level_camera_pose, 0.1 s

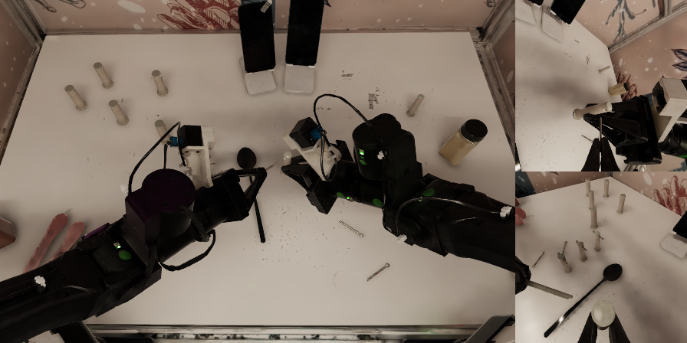R 53 561 286, -72 51 47, 54 -1 84, 13. L -2 518 251, 70 31 64, 55 -81 -21, 2. Camera 700, -1 90 44, 100 1 0
R513640321428551547554499584013 L499630313570531564555419479002

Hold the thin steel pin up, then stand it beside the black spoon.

R513640321428551547554499584000 L501629314570530565555419479000
